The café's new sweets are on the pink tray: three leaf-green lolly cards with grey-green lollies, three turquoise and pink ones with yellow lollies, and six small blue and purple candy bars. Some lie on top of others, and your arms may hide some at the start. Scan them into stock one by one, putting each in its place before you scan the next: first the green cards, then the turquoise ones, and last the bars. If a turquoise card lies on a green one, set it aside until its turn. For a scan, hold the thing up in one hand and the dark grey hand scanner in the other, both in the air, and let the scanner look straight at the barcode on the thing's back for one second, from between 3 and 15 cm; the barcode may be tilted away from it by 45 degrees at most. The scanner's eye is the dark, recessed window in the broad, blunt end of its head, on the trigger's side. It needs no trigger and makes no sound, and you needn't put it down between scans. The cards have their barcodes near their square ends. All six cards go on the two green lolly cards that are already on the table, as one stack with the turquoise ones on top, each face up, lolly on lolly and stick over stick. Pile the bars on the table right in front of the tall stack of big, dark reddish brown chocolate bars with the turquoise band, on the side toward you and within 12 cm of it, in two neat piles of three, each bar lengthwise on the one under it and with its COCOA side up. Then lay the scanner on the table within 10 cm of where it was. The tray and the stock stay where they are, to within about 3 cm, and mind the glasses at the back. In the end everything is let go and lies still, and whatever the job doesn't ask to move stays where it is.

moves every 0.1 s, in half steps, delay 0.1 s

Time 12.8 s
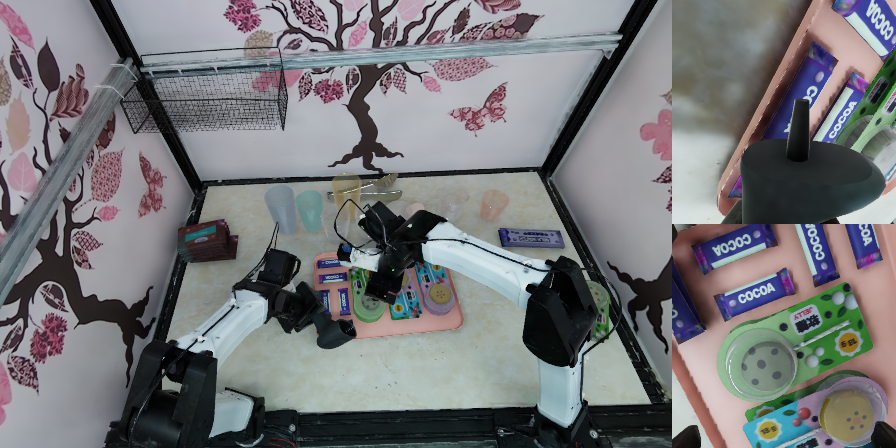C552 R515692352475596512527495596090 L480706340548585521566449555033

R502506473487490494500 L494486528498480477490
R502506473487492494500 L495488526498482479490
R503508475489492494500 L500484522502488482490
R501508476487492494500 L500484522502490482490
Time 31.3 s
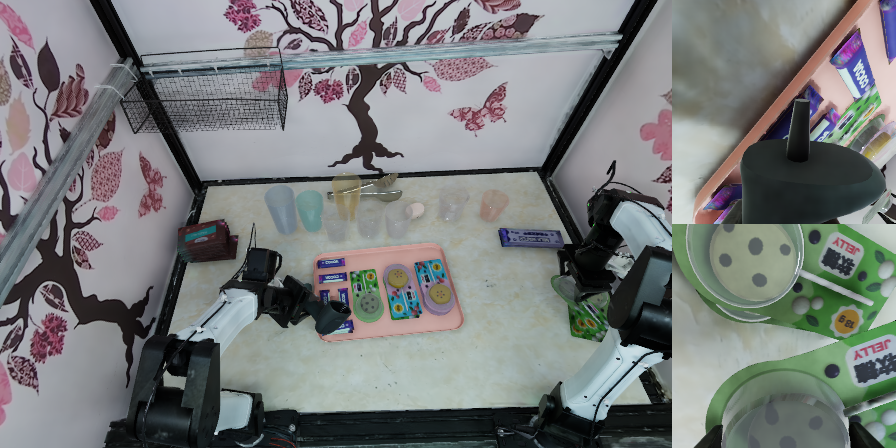C552 R629699348499599484500484401064 L477706345557578526547443568033

hold
R513502501500514496490
R527502502502530489490
R539502506504542481490
R549502509505550479490
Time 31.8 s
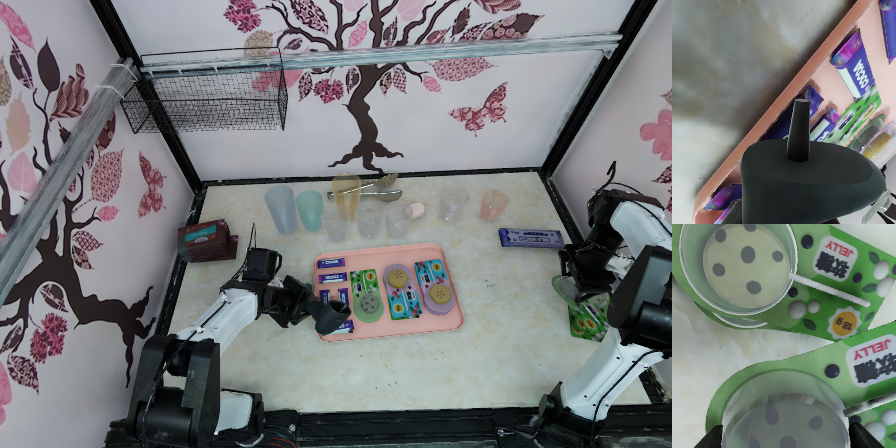C552 R631699348501599484490484402064 L477706345557578526547443568033

R553500509504552477490
R554500511505552474490
R554498511505554474490
R554498511505554474490
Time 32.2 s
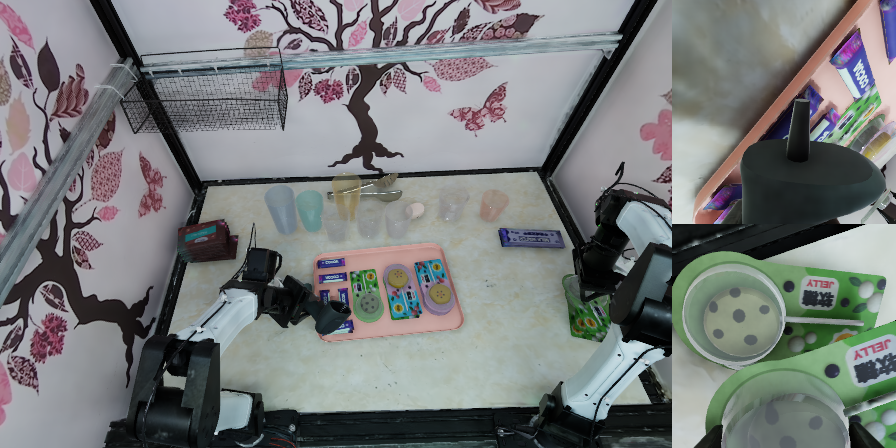C552 R638700349508598484465487407064 L477706345557578526547443568033

R556498511505554474490
R555500509505554474490
R545510506504544477490
R536516505504534481490
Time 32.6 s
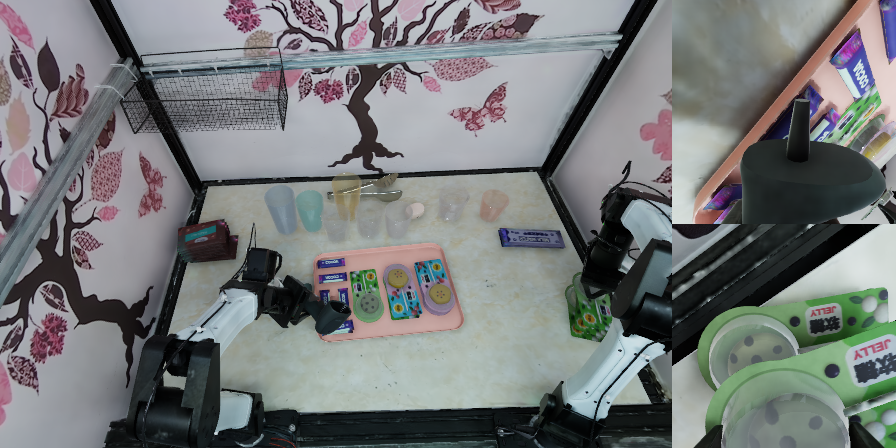C552 R645701351515597482442494419064 L477706345557578526547443568033

R529518504503526486490
R522514502503516490490
R516514498502510493490
R511516496500506496490
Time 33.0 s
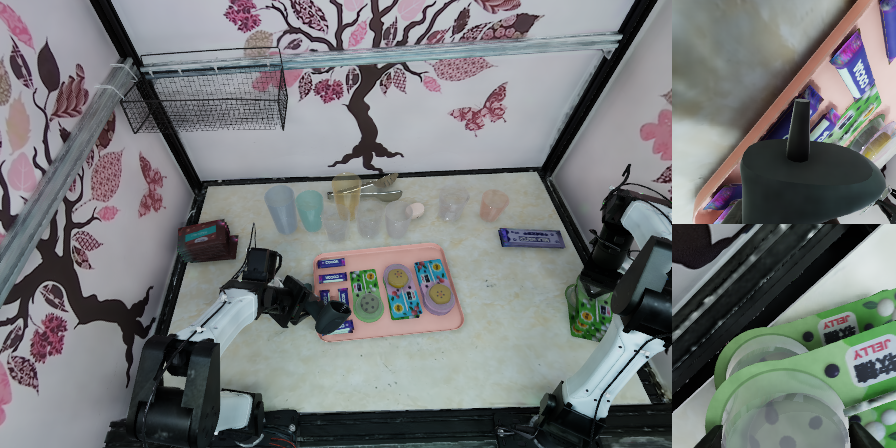C552 R648703352518597483434498425064 L477706345557578526547443568033

R507522495499504496490
R506524493
R505524492
R506518493
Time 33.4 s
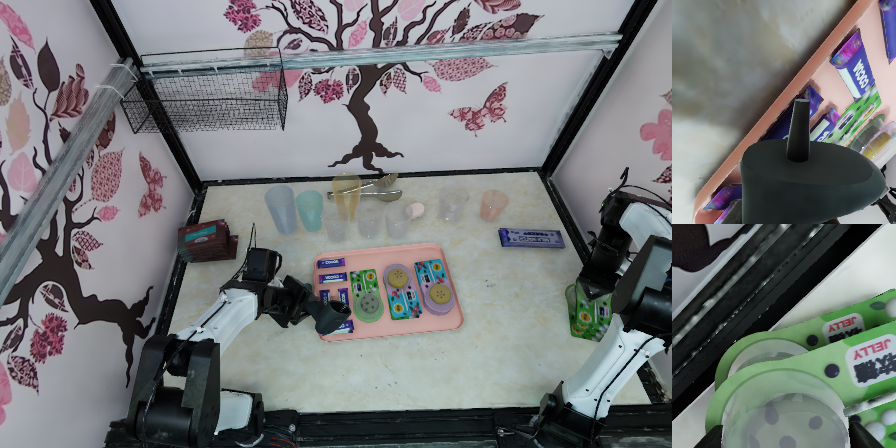C552 R648705352518597482433499426064 L477706345557578526547443568033

R506512493
R506508493
R505508492
R503508490
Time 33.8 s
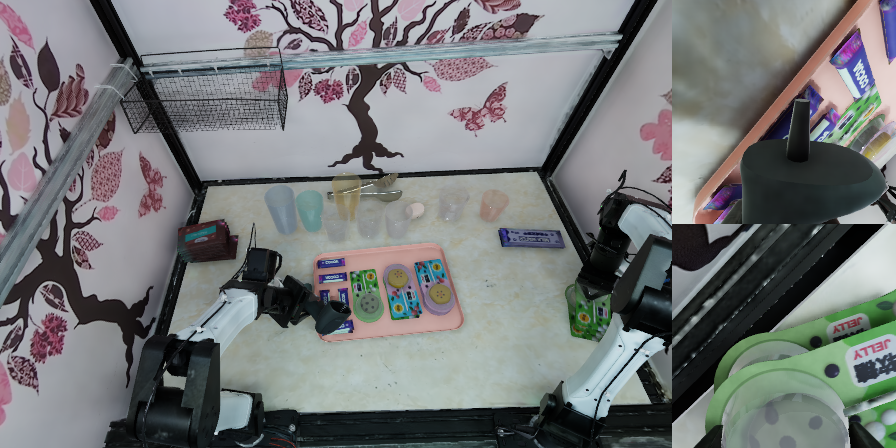C552 R648706352518597483433499426064 L477706345557578526547443568033

R503506492
R502502495
hold
hold
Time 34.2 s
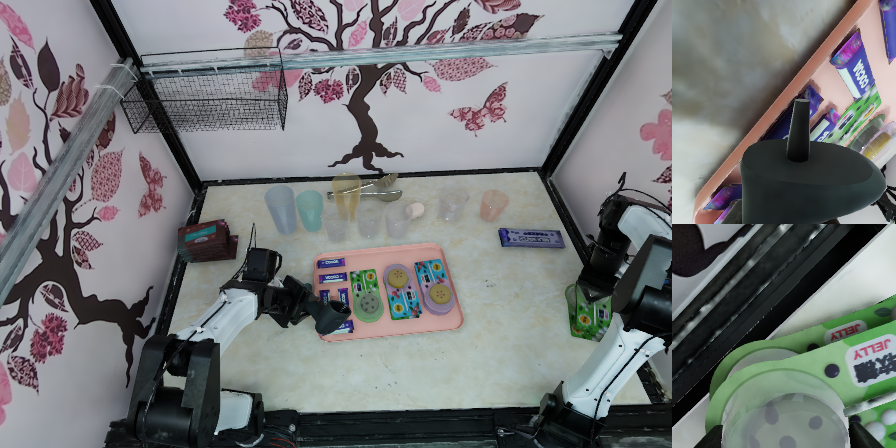C552 R648707351519596481433499426064 L477706345557578526547443568033

hold
hold
R500500500500500500527
R500500500500500500527
R500500500500500500518
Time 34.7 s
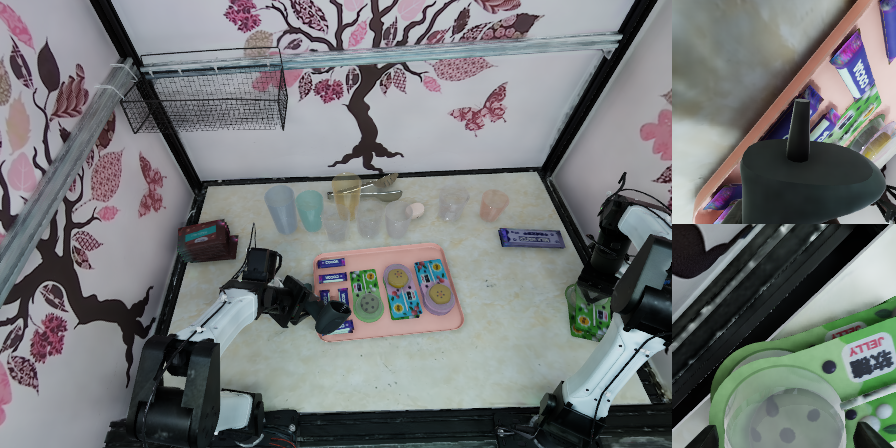C552 R649707351519596481433499426089 L477706345557578526547443568033

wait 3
R498484501
R498468501
R488456502501492502500
R480444504501486504500
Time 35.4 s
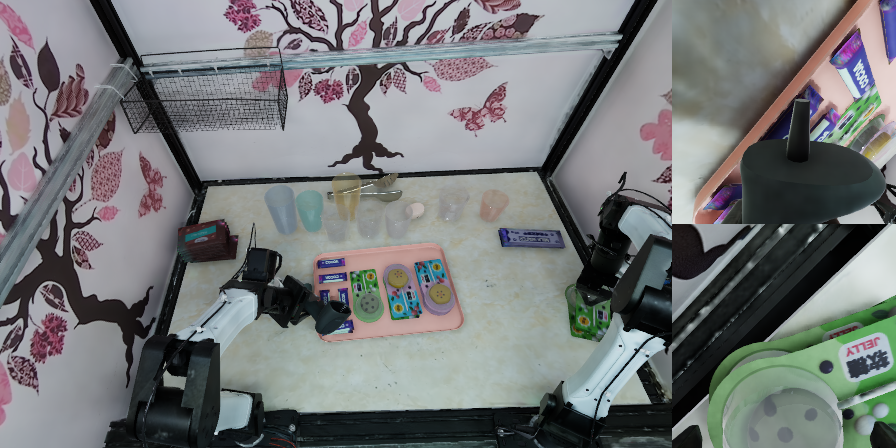C552 R648706351519596481433498426089 L477706345557578526547443568033

R460450503501472508500
R445454502502460512500
R429460504505448517500
R417472502504444520500
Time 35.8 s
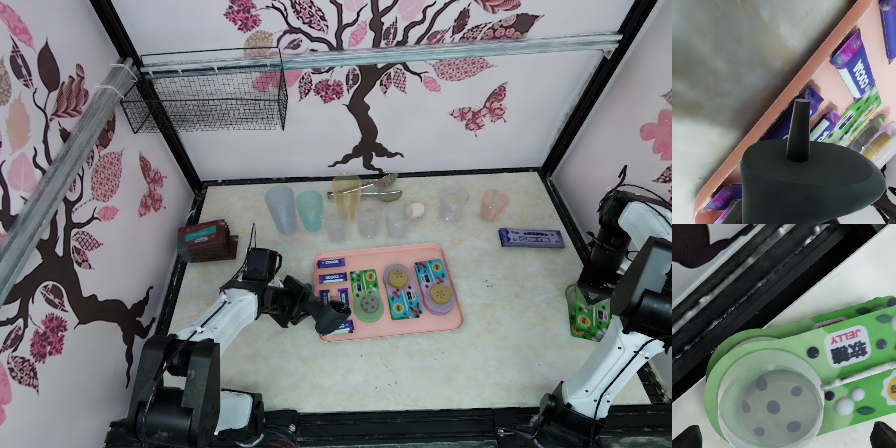C552 R644702350519597482443495418089 L477706345557578526547443568033

R416482500501442523500
R415486503501442525500
R415484503503442525500
R415482503503442525500
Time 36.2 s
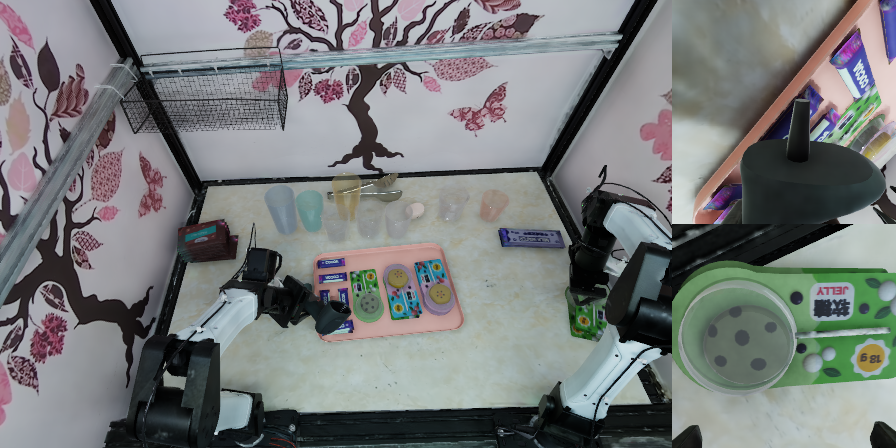C552 R633702350514598483467489406089 L477706345557578526547443568033

R415482503506440526500
R415482503506440526500
R415484501504442526500
R413484504506442526500
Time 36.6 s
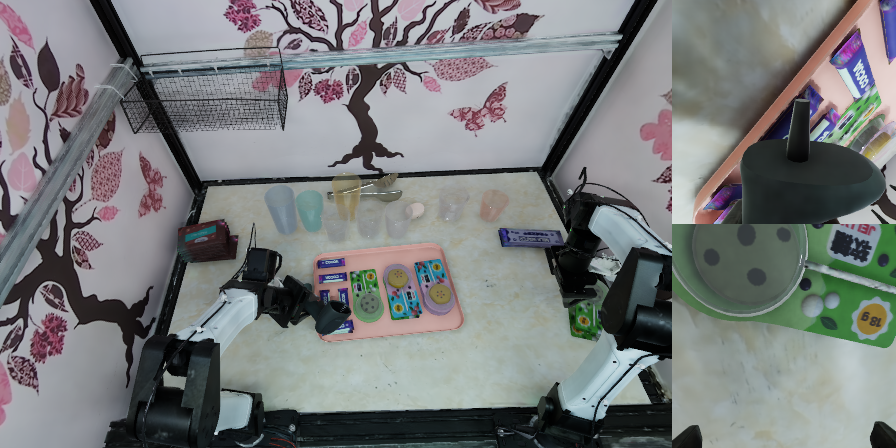C552 R621702350508599486499486401089 L477706345557578526547443568033

R413484504508442525500
R414484499509440524500
R415484501511440523500
R414484506513440523500
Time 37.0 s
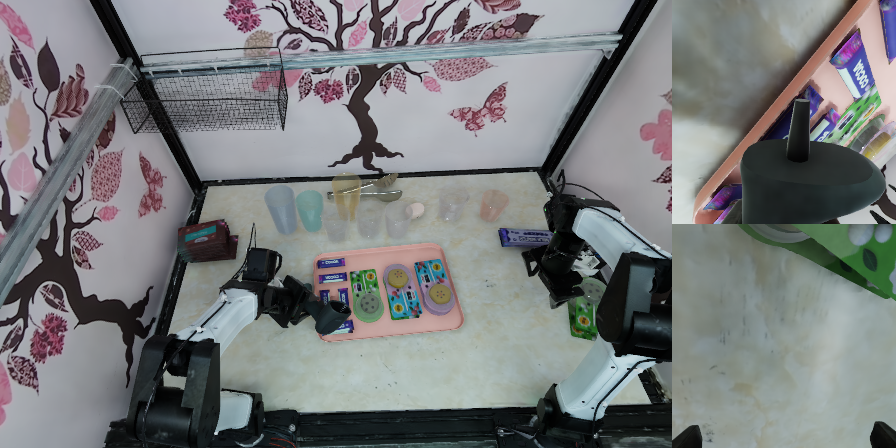C552 R612702349504599486523486404089 L477706345557578526547443568033

R415484507515442522500
R416484509515442522500
R416484509516442524500
R416484509516442524500
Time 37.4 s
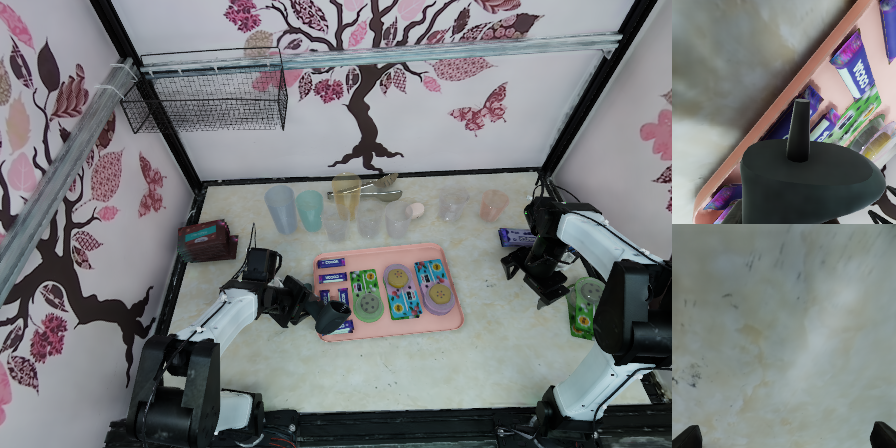C552 R601702349500599489549491414089 L477706345557578526547443568033

R415486507516442524500
R413484508516440524500
R413484508518440525500
R413482508518440525500
